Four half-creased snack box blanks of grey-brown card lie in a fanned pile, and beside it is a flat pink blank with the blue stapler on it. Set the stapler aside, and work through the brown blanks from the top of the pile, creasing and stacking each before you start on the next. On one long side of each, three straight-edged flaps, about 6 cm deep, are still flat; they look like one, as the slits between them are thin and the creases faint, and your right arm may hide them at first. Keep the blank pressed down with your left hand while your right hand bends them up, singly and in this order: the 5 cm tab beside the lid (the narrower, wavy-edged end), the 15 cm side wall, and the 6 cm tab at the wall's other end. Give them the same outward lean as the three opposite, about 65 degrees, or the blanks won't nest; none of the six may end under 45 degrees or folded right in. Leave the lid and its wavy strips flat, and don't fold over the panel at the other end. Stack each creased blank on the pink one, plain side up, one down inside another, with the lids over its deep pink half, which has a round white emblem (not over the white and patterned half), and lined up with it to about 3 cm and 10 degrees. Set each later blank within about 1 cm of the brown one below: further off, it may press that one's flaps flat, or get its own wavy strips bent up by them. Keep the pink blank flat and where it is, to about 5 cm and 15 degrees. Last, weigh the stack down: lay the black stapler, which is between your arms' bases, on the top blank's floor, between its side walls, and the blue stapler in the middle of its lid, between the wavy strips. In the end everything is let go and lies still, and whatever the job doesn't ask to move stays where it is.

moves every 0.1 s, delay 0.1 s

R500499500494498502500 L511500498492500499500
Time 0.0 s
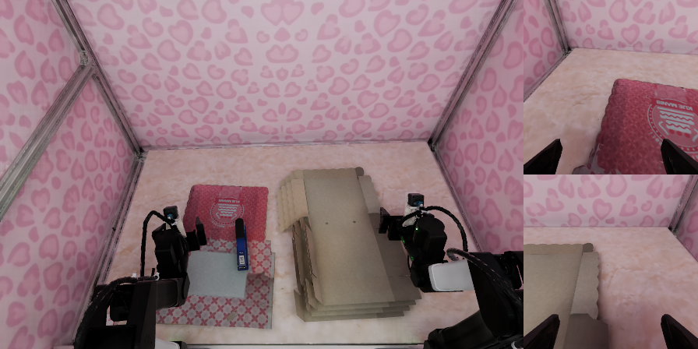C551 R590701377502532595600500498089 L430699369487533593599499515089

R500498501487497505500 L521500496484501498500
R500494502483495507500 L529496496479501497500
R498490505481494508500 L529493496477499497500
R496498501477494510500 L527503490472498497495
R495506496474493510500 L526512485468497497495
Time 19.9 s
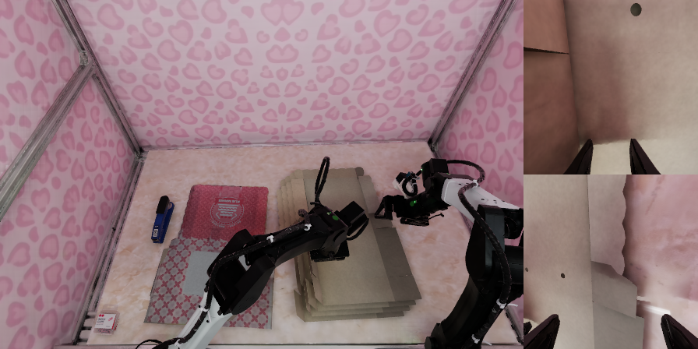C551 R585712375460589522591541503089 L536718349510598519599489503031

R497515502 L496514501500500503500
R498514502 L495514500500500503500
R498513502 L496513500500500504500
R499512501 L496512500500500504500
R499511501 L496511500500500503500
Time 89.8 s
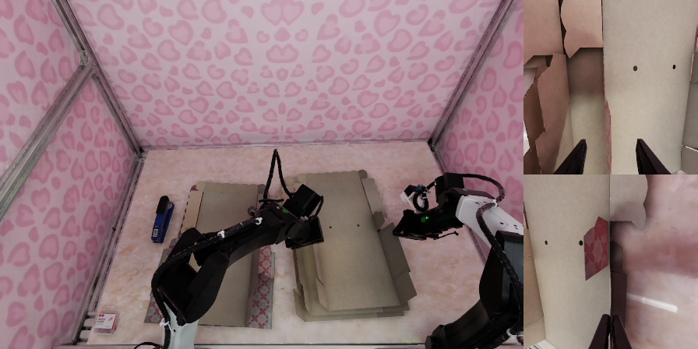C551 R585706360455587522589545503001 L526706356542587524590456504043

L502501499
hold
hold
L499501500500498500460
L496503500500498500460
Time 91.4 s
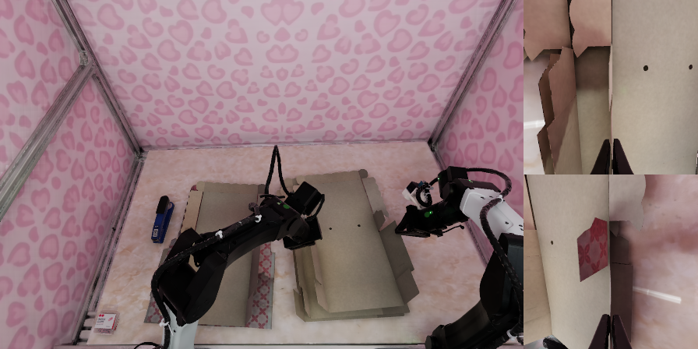C551 R584698357453587517588547500001 L524702354538591519592460506001

R481444507509500496499 L476431498503501495499
R468462508509502496499 L463448496502502495499
R461474510509503496499 L457461497502502495499
R460482511509503497499 L459475496501503494499
R460487508507504498499 L458486493499503495499
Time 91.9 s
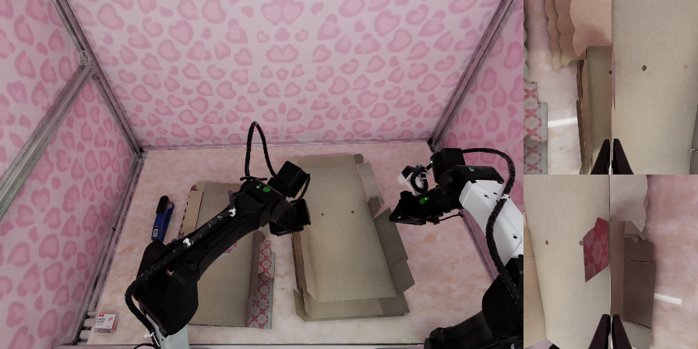C551 R576684358455587521589545502001 L516685355540589523591459504001

R460491506506505498499 L459490492498504496499
R460490505507505498499 L458490491497504496499
R473489507507505498499 L472488491498503496499
R473488507508504499499 L472488490498503496499
R470488507508504499499 L469490490498503496499
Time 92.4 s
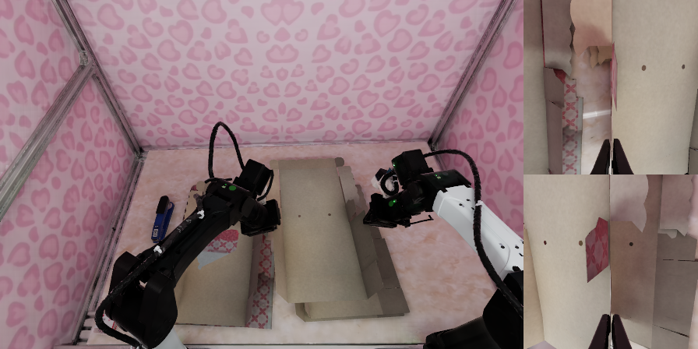C551 R559684356457588520590544500001 L498685355541589520591458503001

R461488506507504500499 L460491488497503496499
R471488508508504500499 L470490489498502496499
R470488509508504500499 L470490489498502496499
R467489509507504499499 L467492489497502497499
R459490508507504500499 L459493488497502497499
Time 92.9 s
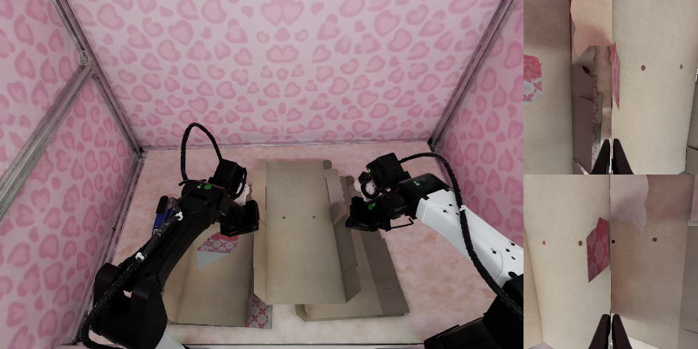C551 R547683354458588521590544497001 L486684354543589518590456501001

R454489508507503500499 L456492488497501497499
R453487509507503500499 L455493488497501498499
R454485509507504500499 L455493489498501498499
R454486508507504500499 L455494489498501498499
R454487507506504500499 L456493488498501498499
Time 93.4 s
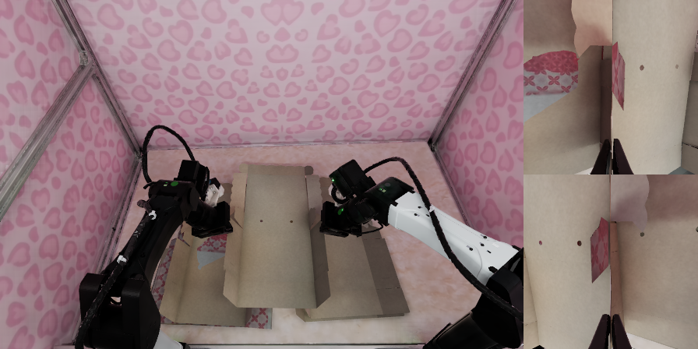C551 R528685351459589519590543494001 L467684352545588515589454500001

R454487507506504500499 L457493489498501498499
R455488506506504499499 L457493490498502498499
R455488505505505499499 L457492491498502498499
R457489505505505499499 L460491494498503498499
R458488506505505500499 L461491497500503498499
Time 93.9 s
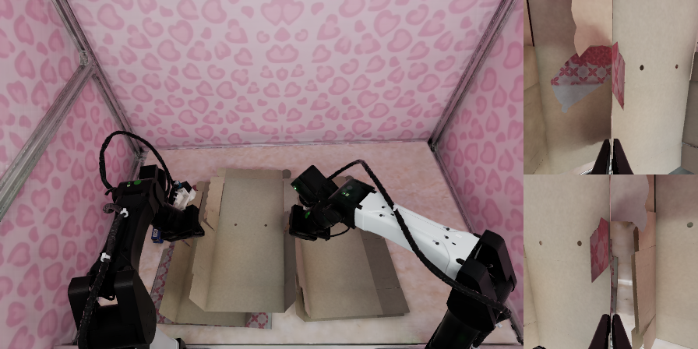C551 R509684349459589518590542493001 L448684350546588513589454501001

R458488506506505501499 L462490499501503498499
R456487506506505501499 L461490501503503499499
R466488506506505501499 L471490501503503499499
R468495507506504502499 L474498505504503500499
R468500507505504504499 L475506509506503501499
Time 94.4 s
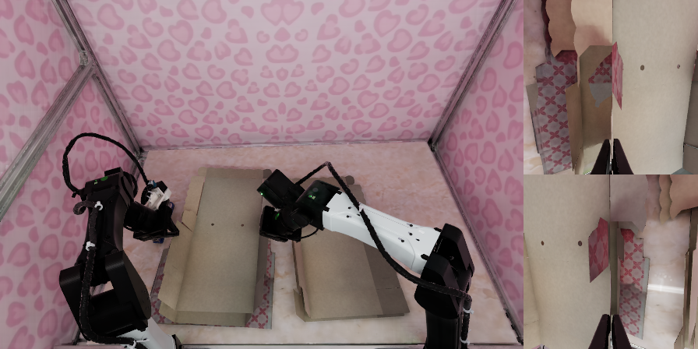C551 R493684348459589520590543492001 L432685351545588514589454499001

R465502509506503506499 L473509513507502501499
R470511510506502507499 L479518515508502502499
R478515510505502507499 L487524515508501502499
R485514509505502506499 L494522514507501502499
R490516505503502504499 L498518509505501500499
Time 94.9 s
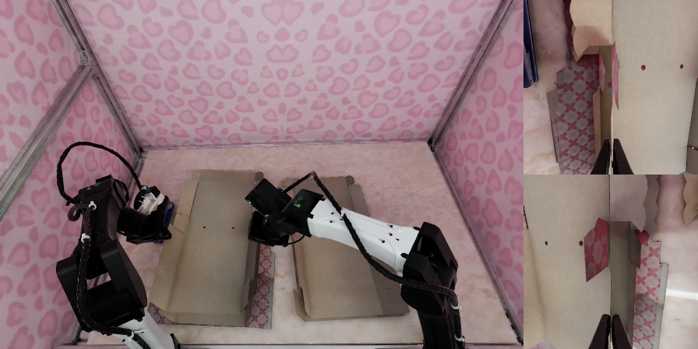C551 R486691349458588522589545491001 L425693353545588515589455497001

R492514504502502502499 L499512506503501500499
R495513502 L501510503
R496512502501501500499 L502508502501500499499
R497511501 L502507500
R498509502500502500499 L502505500500500498499
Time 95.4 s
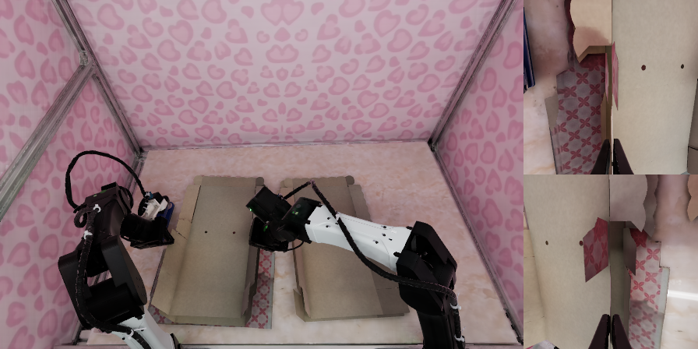C551 R486697349458588522589545491001 L425699353544588515590456496001

R499510501 L502504500
R499510502500502499499 L502504500500500498499
R500510502 L503504499
R500509503 L503503499500500498499
R500507503 L502501500
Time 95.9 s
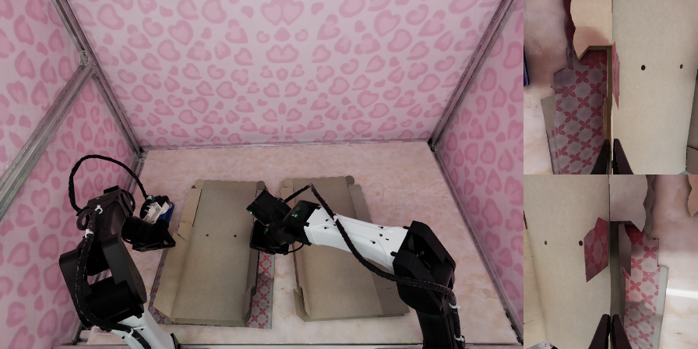C551 R486700348458588520589544490001 L425702352545588513589455497001

R499504504 L502499501
R499502505 L502498502
R499502505 L502497501
R498502505 L501497501
R499502505 L501497501
R499502505 L502497501
R498501504 L502497501
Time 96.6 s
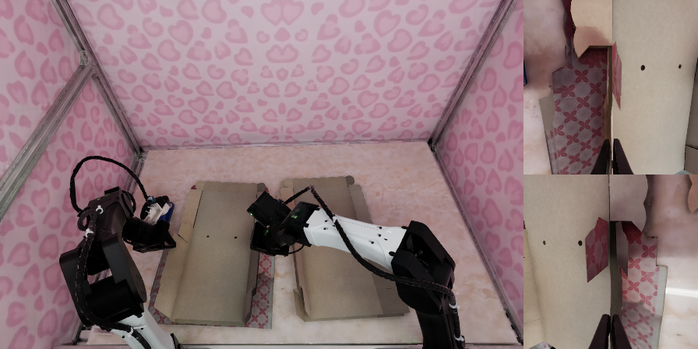C551 R486702348458589520589544490001 L426703352545588513589455497001

R498500504 L502497501
R499499503 L502497501
R499498503 L502497500
R499497503 L502498500
R499497503 L502498500
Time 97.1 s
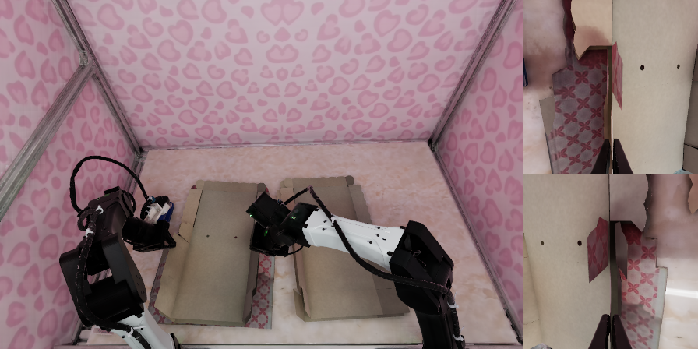C551 R486702348459589520589544490001 L426703352545588513589455497001

R499497503 L502498500
R499497502 L501498499
R499497502 L501498500
R498497502
R498497502
R498497502
R498498502
R499498501
R499498501
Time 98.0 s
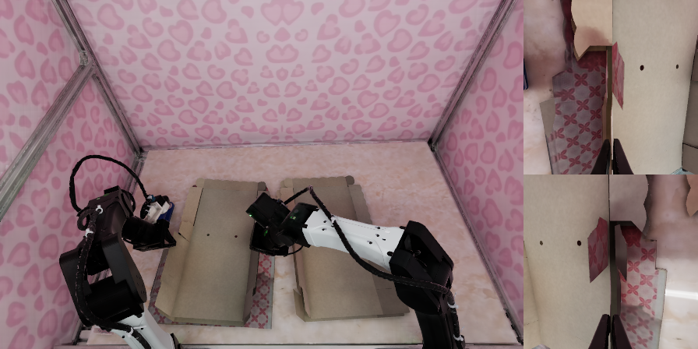C551 R486702349459589522590543490001 L426702353546588514589454496001

R499498500 L501500498
R499498500 L501500498
R499498500 L501500498
R500501500500499500499 L502505496
R501504501 L503509495499498500499
R501504500 L503510494
R500504498 L503509494
R500504497 L502506493
R499503496 L502504492
R500502497500499501514 L502503492499499500514
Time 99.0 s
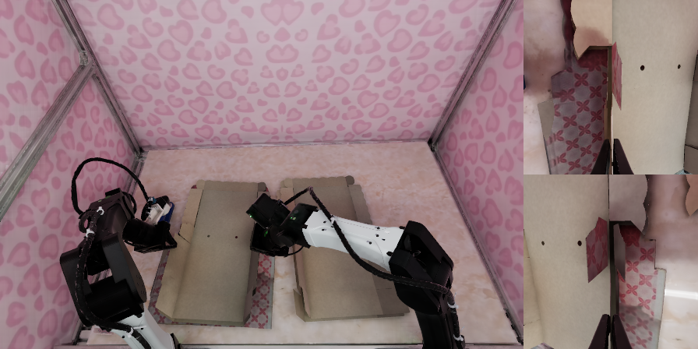C551 R487703348460589521590543490001 L426704352546588514589454496001

R500501498500499501507 L502502493499499500507
R500500498 L501501494
R503502496499497499500 L499501495
R505503494499496498500 L498502495
R505503494499497497500 L498501496
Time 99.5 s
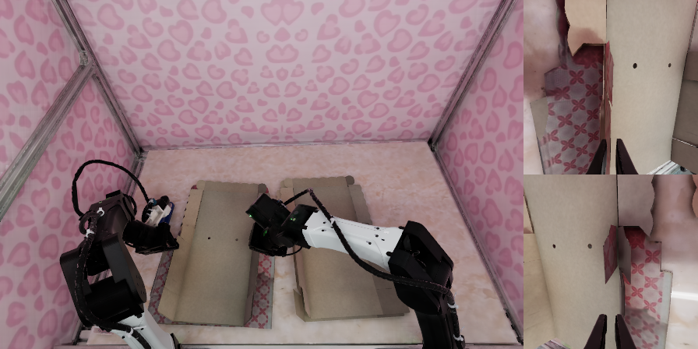C551 R485703349458588523588546488006 L427705351548587514588452497006

R504502495499497498500 L497501498
R503499496499497498500 L496501500
R502499496 L496502501
R502499497 L496502500
R500498499 L497502500
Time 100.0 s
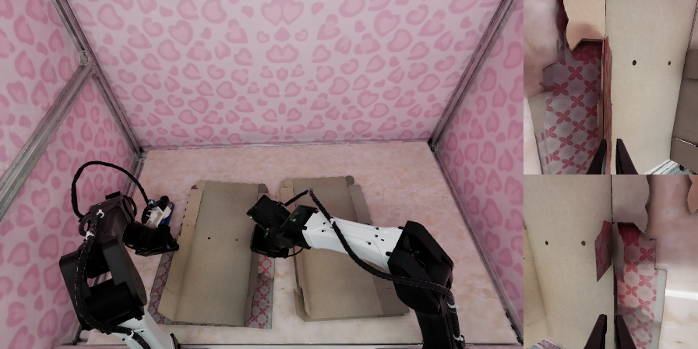C551 R486704348459589521590543490006 L427704350548587514588452498006

R499497500 L498502500
R499496501501500501507 L499500500500500501507
R498495501501500501507 L500500500500500500507
R499485501501500502517 L499490500500500500516
R500476501501500502513 L498480500500500500513
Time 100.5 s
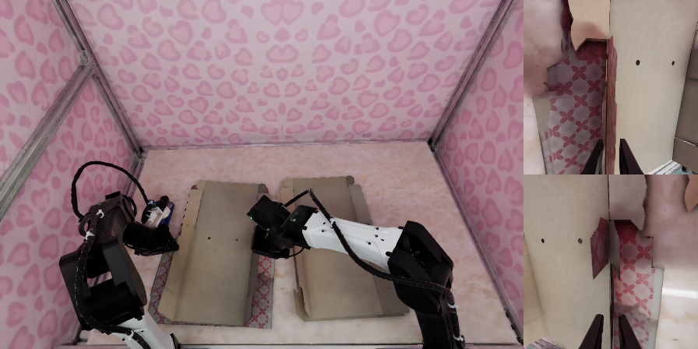C551 R487705347460590520590542490015 L426705350546588514589454498015

R503453501501500502513 L494457501500500500513
R506434502502501502507 L490437503501500500507
R507445501 L493448501
R508468499 L500470495
R509495496498500497500 L506491489496503497500
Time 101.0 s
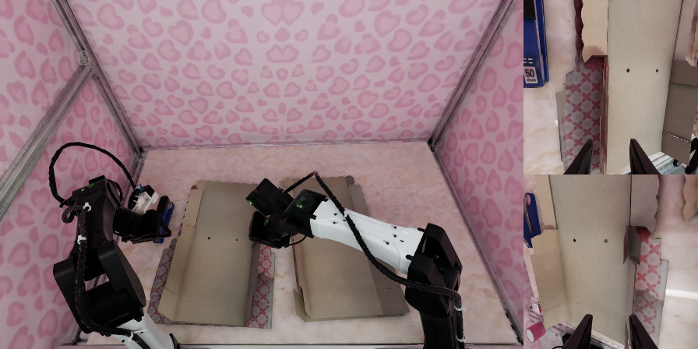C551 R487687348456587523588546492031 L422690353544588518590456498031

R506508497497500496500 L505496494497503498500
R503507499498500498500 L503497498499503499500
R501505501 L502497500
R500505502 L501497501
R500504502 L501498502
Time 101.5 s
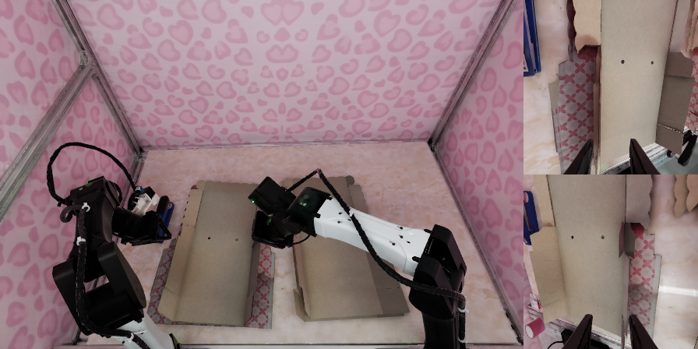C551 R488686347458588521589544491031 L424689350546588514589454499031

R500504502 L501500502
R499504501
R499504501
R499504501
R499503501
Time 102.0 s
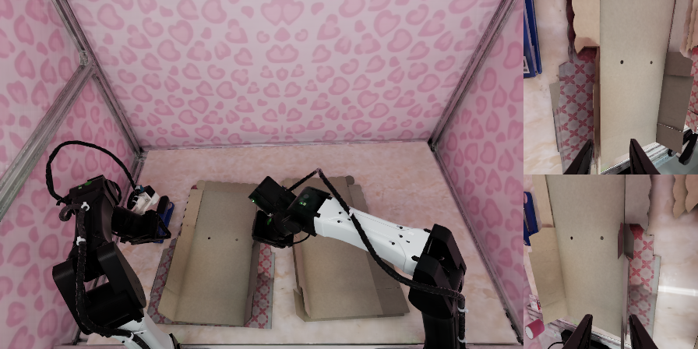C551 R489686347459589521589544491031 L423688351546588514589454498031

hold
hold
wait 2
R510499503501499501507 L514501505503499503500
R522500507501498501507 L528502509506498507500
R527500507 L533502509507498508500
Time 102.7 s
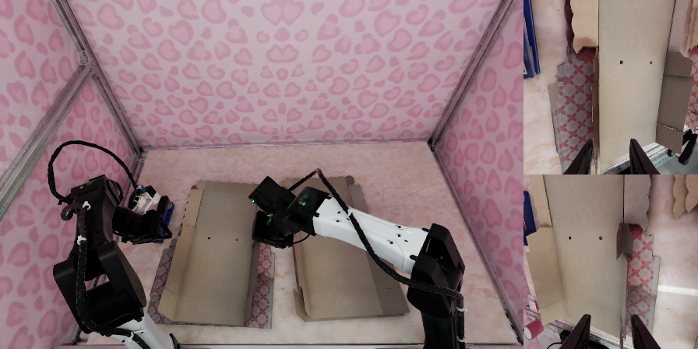C551 R489687347459589520590544491034 L424688351546588514589454498031

R532494506502498502507 L535499504506496508500
R530487504503497504507 L532499502505493508500
R531487503503497504500 L535503499502492507500
R521489500503497503500 L524503499501493506500
R522492501503497502507 L523502500502492505500
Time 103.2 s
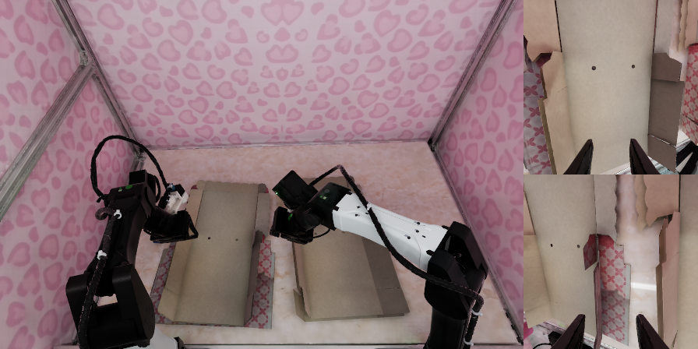C551 R503690352460590519590542491043 L443689351539591516592462492031

R525495500502496502507 L525503499502492506500
R532496500502496501500 L534503496502492506500
R524493500502497502500 L526501498502494505500
R524492501503497502507 L523501500503492505500
R525494500502497502507 L524502500502491506500
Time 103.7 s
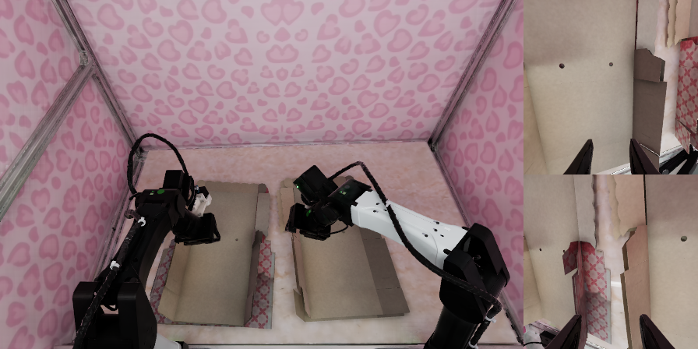C551 R513691354461590519591542492050 L457690349535593515594466493031

R531496499501496501500 L534503498502492506500
R523495499501497501500 L524501499503493504500
R524495498502497501507 L521501500503491504500
R527497496501496501507 L524502500503491505500
R532499496500496501500 L534502498503492506500
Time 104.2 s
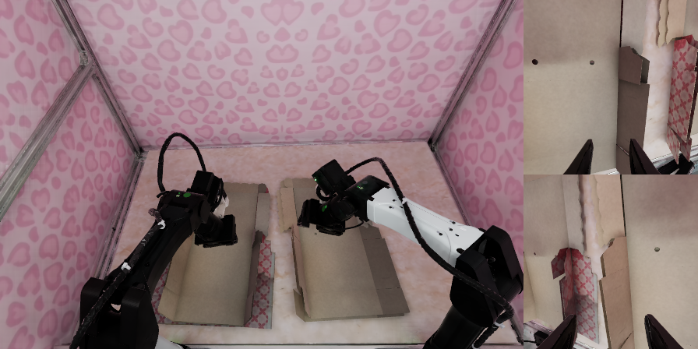C551 R523691357460589520591542494061 L469691347528595515596472497031

R535498500501497501507 L539502498503493506500
R535498498501496500507 L537502502503491506500
R533499495500495500500 L537500506504491506500
R533500496500495500507 L538499506505491506500
R533502496500495500507 L538499505504491506500
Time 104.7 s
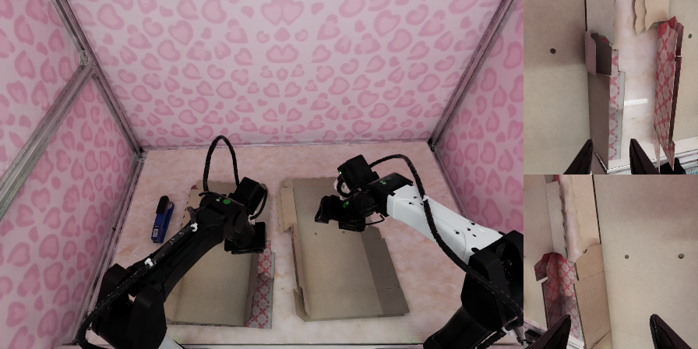C551 R535691361460589521591542495069 L485693343521597513598479496031

R532503495500495500500 L536500503504491506500
R531504495501495501505 L535500501503491506500
R531505496501495501505 L534500499502491507500
R529505496501495501500 L533500499502492508500
R526506497502495501500 L533501501503492507500
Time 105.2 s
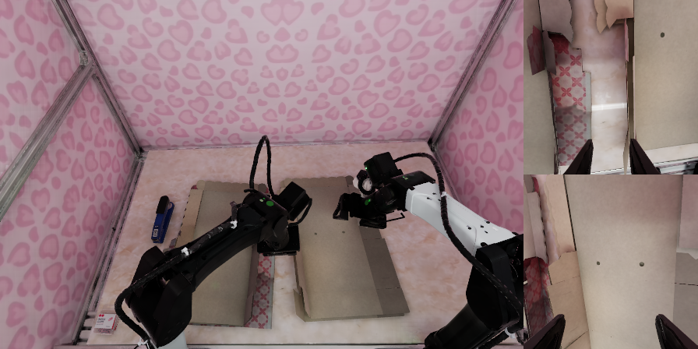C551 R550694364460589522591541496079 L503693342515598514599485498031

R524508497501494501500 L532501502503493506500
R524510497501495501500 L533500503504493505500
R517507497501495501500 L524499504504493504500
R517512496500495501507 L523507505505494502500
R519516497499495501507 L524513507505494500500
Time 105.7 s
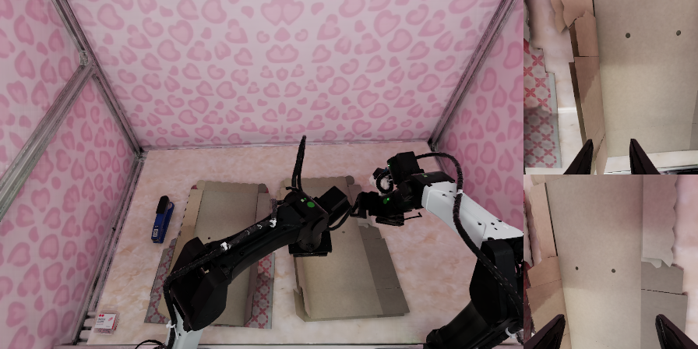C551 R563696367461589524592540500081 L522694341510598516599490500031

R523520498499496501500 L531519510506494498500
R517518497498497501500 L526514511507495497500
R517517500500496501500 L517519511507496496500
R521517505502496501500 L509523512507496496500
R522517507503496501500 L505528511506496497500
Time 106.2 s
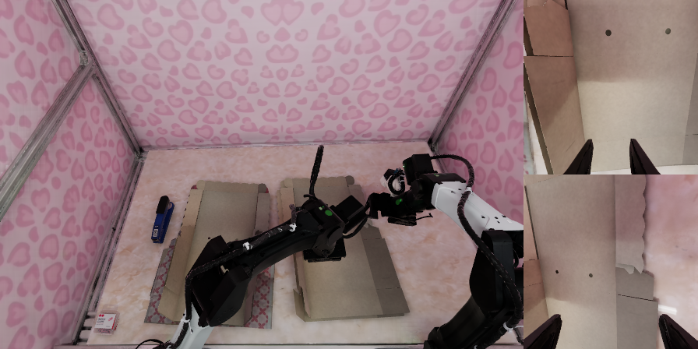C551 R573701370462589525592539502086 L530701341511598518599489502031

R510527506503497501500 L498534507504496499500
R493534503504496501500 L496536506503496500500
R486529499502496502500 L495529505503497501500
R484527492499497502500 L496523505503497501500
R486521490497499502500 L497517506504497500500
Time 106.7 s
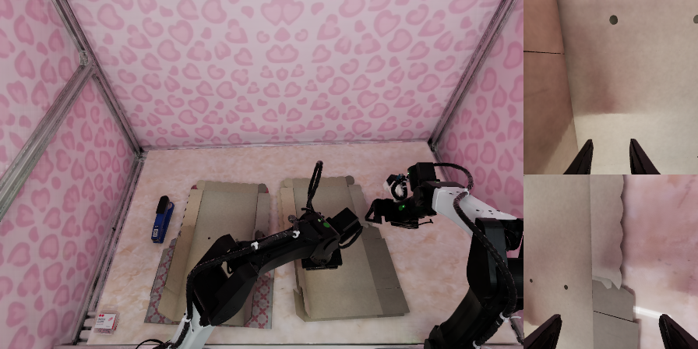C551 R577710372462589527592538505086 L530713341510598518599489502031

R486522485494499502500 L495517506504497500500
R487522483492500502500 L494516505503497501500
R491517485493501502500 L493516504502497502500
R493511487495501502500 L493515503502497502500
R495507489496501502500 L491517502502497503500
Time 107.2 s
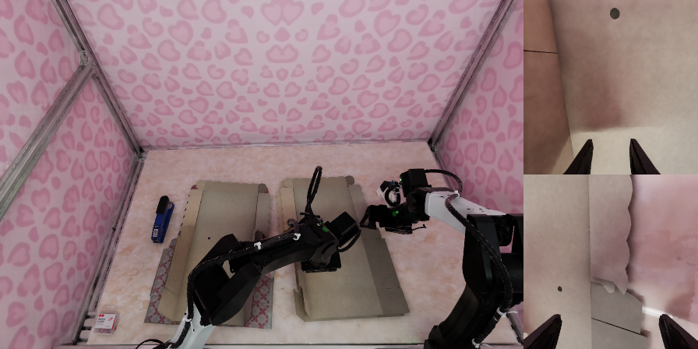C551 R574716371461589524592539505086 L530716341511598518599488502031

R495506490497501502500 L490518501501497504500
R495506490496501502500 L491517502501497504500
R495506489496501502500 L491516502501497504500
R495504491497500502500 L491515501502497503500
R496502493 L491512501502497503500
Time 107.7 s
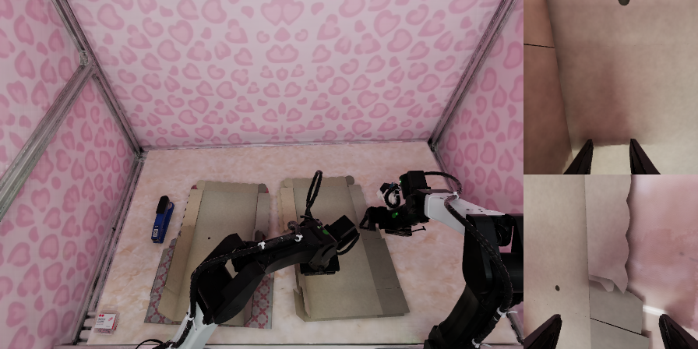C551 R574717369461589523592539504086 L529720340509598517600490502031

R497500497 L492510502502497502500
R498498499 L492508503502497502500
R499498500 L492508503502497502500
L492508502502497502500
L492508502502497502500
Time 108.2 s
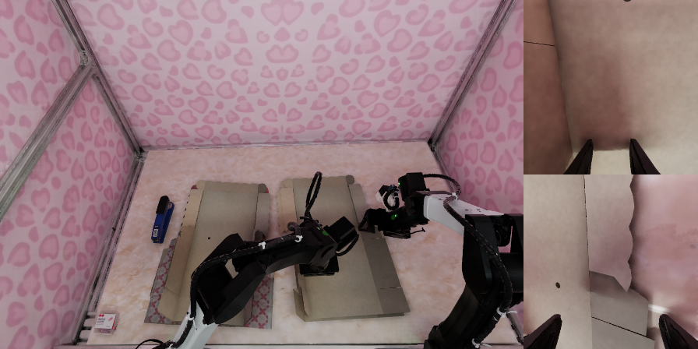C551 R573718368460589521591540503086 L528721340509598517600491502031

L493508502502497503500
L493508502502498503500
R495499500 L496508501502498503500
R490499501 L500509500502498503500
R487499501 L499508501502498503500
R487499502 L498508502502497502500
R492497503 L498508502501498502500
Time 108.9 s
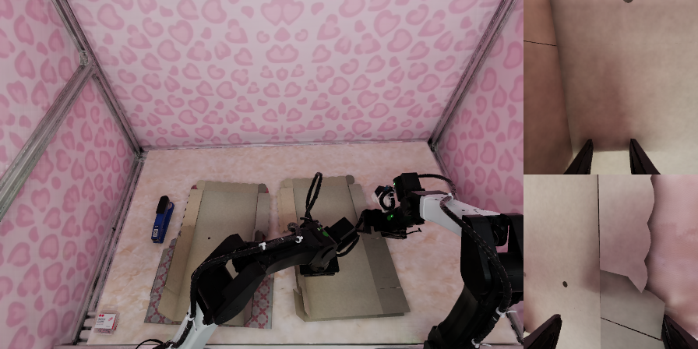C551 R569718367459589520591541504086 L528721340508598518600491503031

R495495504 L498508502501498502500
R495490504 L498509502501498502500
R494485503501501502500 L498508502501498502500
R490477503501500504500 L498508502
R486470503501500506500 L499508502
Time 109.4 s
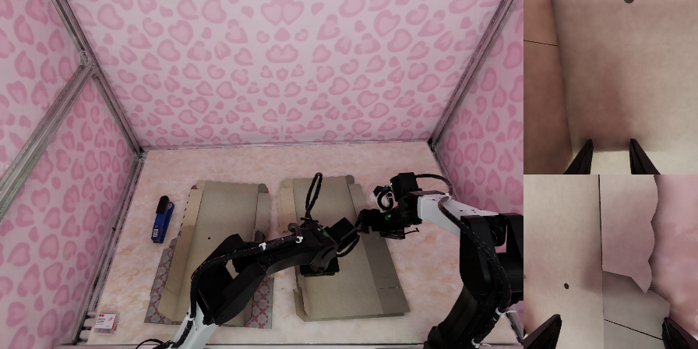C551 R569718367460590520592540503086 L528721340508598518600491503031

R481466503501500508500 L498508502
R476465502502499509500 L499508502
R472469501502499510500 L499508502
R468473501501498510500 L499508502
R474479501501499508500 L499508502
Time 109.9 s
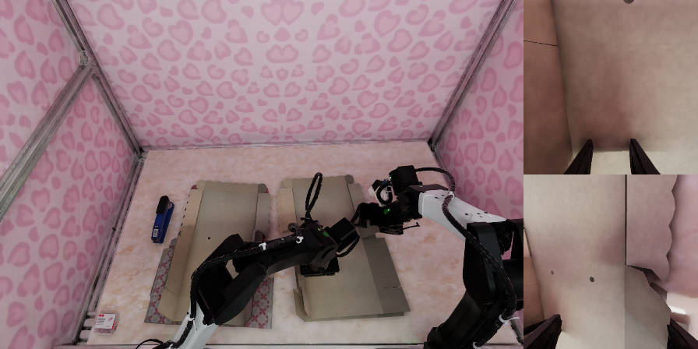C551 R564710367456587520589545502086 L528721340508598518600491504031

R485482505502501505500 L499508502
R493485507502501503500 L499508502
R496486507503501501500 L499508502
R497487508503501501500 L499508502
R498489508504500501500 L499508502
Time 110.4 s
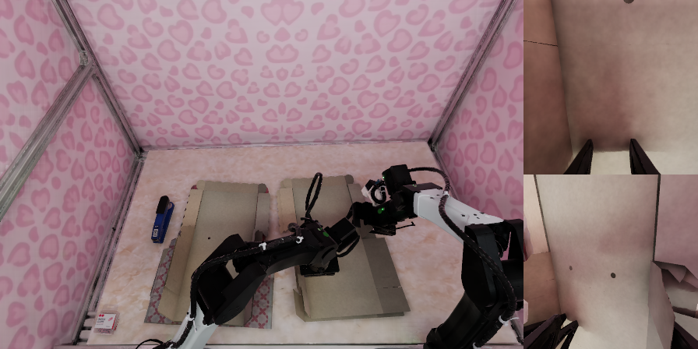C551 R559708366452586518587549502086 L528721340508598518600491504031

R513490502502500500500 L499508502
R527492496501500499500 L499508502
R527492495 L499508502
R531494487502500497500 L499508502
R529497477503498496500 L499508502
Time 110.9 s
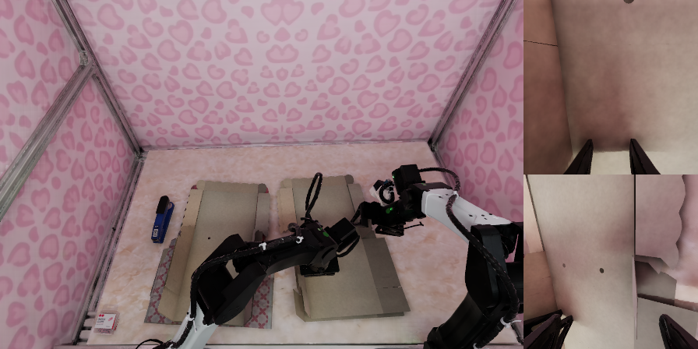C551 R565707365453586518588548499086 L528721340508598518600491504031

R532501469502497494500 L499508502
R526500477502497495500 L499508502
R525503477504497493500 L499508502
R524507473506497492500 L499508502
R526510470506498491500 L499508502
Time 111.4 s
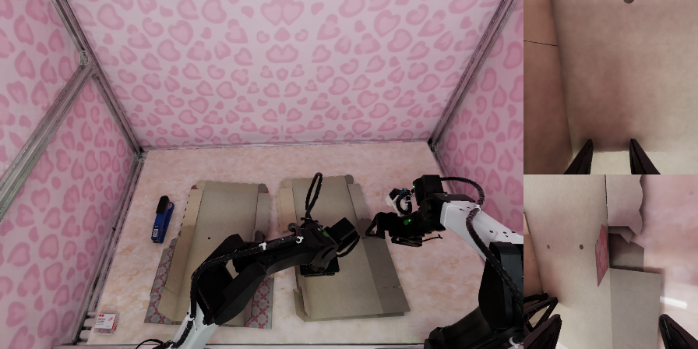C551 R573706357455587519589546500086 L528721340508598518600491504031

R517512482508499492500 L499508502
R507515494509498494500 L499508502
R501516500508498495500 L499508502
R500514502506499496500 L499508502
R501510504504499496500 L499508502
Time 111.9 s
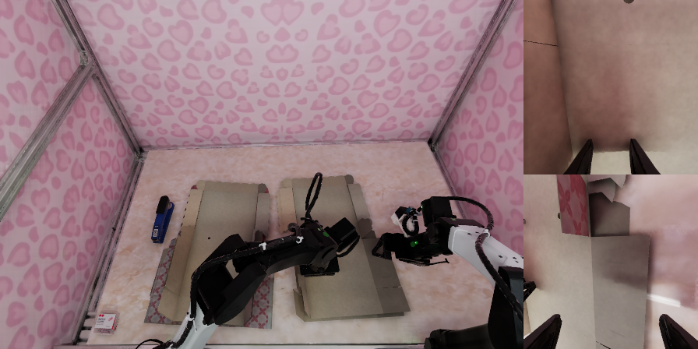C551 R577713345458588522590543503086 L528721340508598518600491504031

R502508504503500497500 L499508502
R502508503501501497500 L499508502
R502510500499501497500 L499508502
R502511499498501497500 L499508502
R502512498498501497500 L499508502
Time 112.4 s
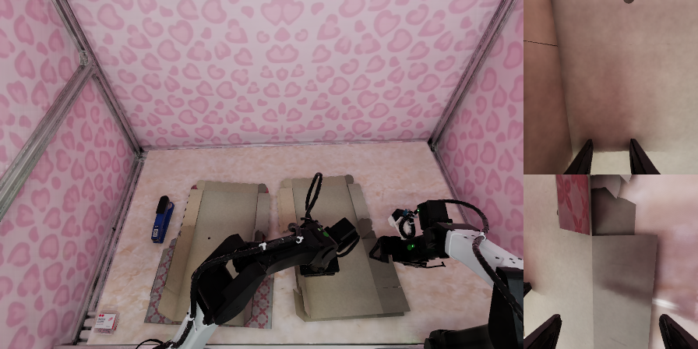C551 R575715345458588523590543505086 L528721340508598518600491504031

R503512497498501497500 L499508502
R503510499498501497500 L499508502
R504507501499501497500 L499508502
R504506502499501497500 L499508502
R505505502500501497500 L499508502
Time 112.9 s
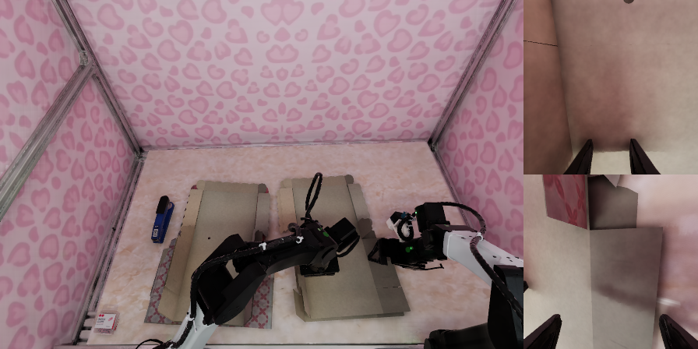C551 R575716344457588521590543504086 L528721340508598518600491504031

R505505502500501497500 L499508502
R504505502500501497500 L499508502
R503504501 L499508502
R502503500 L499508502
L499508502
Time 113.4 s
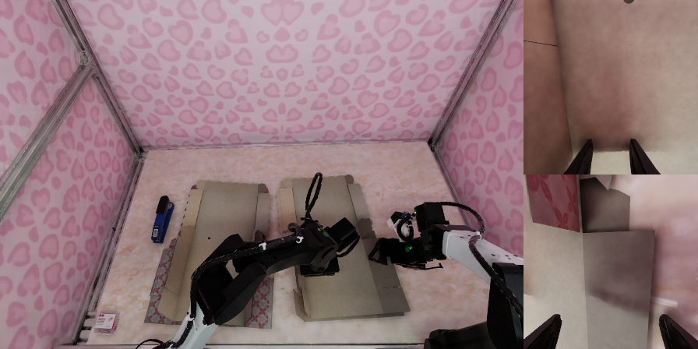C551 R576718345460589522591540503086 L528721340508598518600491504031

L499508502
L499508502
L499508502
R495500499 L499508502
R490500500 L499508502
R487499500 L499508502
